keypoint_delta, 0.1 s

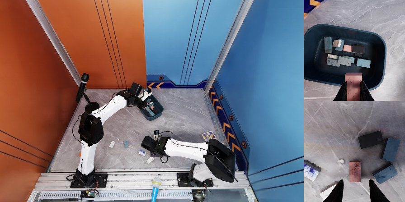R 34 825 283, -3 95 32, 99 -1 11, 42. L -52 729 580, 44 81 39, 67 -1 -74, 20. Camera 874, 0 76 64, 100 1 0

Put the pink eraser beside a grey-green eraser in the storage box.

R500500500496500500504500500 L544529534511489498532489487
